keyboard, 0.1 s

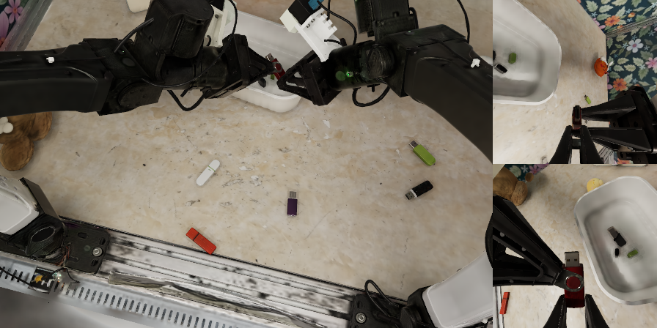R 70 577 401, -70 66 27, 59 32 74, 17. L 28 557 408, 79 50 36, 58 -80 -17, 9. Camera 733, 0 92 40, 100 0 0

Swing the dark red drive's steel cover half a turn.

R> a2 r1 s1 k3 e4 j1 x17 L> x9
